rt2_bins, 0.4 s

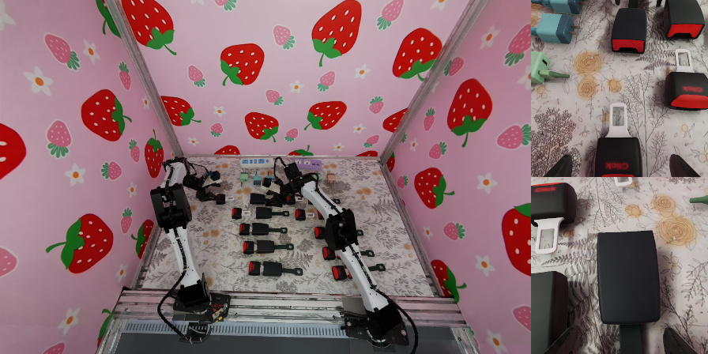R 461 117 32, -7 75 -66, 100 5 -4, 63. L 436 355 83, 17 -70 -69, -98 -21 -3, 72. Camera -108 49 903, 62 9 -78, 13 -99 -1

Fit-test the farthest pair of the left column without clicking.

0 130 129 121 130 131 126 90 131 134 120 128 128 129 66
